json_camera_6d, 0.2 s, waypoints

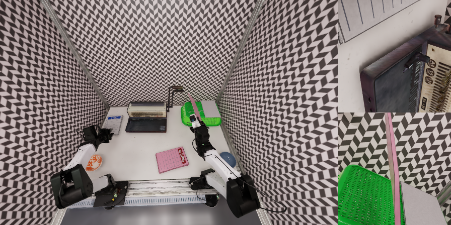R 199 44 798, 7 -71 70, 85 -32 -42, 2. L -436 145 858, 14 -19 97, -2 -98 -19, 30. Camera 883, 0 -65 -76
{"right": {"position": [0.199, 0.044, 0.798], "rotation": [-0.524, -0.625, -0.579, 0.848, -0.324, -0.419], "gripper": 0.002}, "left": {"position": [-0.436, 0.145, 0.858], "rotation": [-0.991, -0.010, 0.136, -0.017, -0.981, -0.192], "gripper": 0.030}}

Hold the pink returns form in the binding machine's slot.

{"right": {"position": [0.150, 0.067, 0.788], "rotation": [-0.068, -0.736, -0.674, 0.998, -0.039, -0.059], "gripper": 0.000}, "left": {"position": [-0.367, 0.135, 0.812], "rotation": [-0.993, 0.012, 0.117, -0.047, -0.952, -0.302], "gripper": 0.030}}
